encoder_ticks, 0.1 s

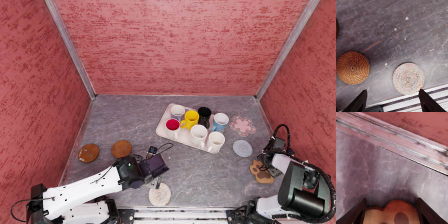R joints -25 84 34 -17 17 37, 238 -477 16, 21 -45 -87, -91 -41 -2, 74. L joints -63 63 54 -66 -16 -45, 138 136 141, 35 -9 -93, -27 -96 0, 75. Camera -119 62 883, 63 0 -77, 0 -100 1
1762,2998,2437,1856,2240,2472,74,1336,2763,2661,1300,1871,1536,75

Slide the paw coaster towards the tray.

1878,2953,2387,1786,2296,2632,75,1336,2763,2661,1300,1871,1536,75
